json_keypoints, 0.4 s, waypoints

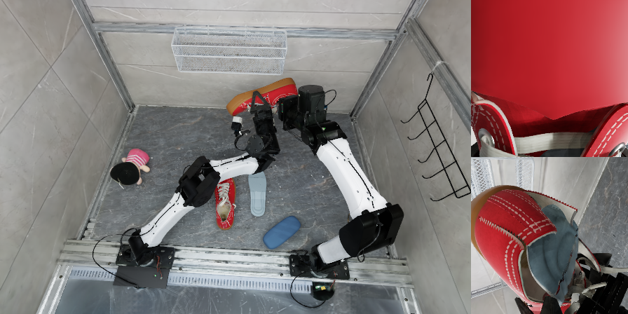R 430 -138 358, 84 37 -41, -38 -15 -91, 0. L 481 -67 329, 88 28 38, -44 18 88, 86. Camera -174 -27 938, 56 3 -83, 6 -100 0
{"right": {"points": [330.0, -182.0, 406.5, 434.0, -136.3, 366.7, 426.4, -139.2, 348.4]}, "left": {"points": [374.8, -100.4, 283.6, 457.6, -57.5, 375.7, 503.6, -76.4, 282.6]}}

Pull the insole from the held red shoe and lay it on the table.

{"right": {"points": [320.5, -186.4, 405.9, 426.0, -140.9, 369.9, 419.2, -144.2, 351.4]}, "left": {"points": [376.6, -101.9, 277.4, 469.0, -63.2, 351.0, 496.7, -74.0, 293.2]}}
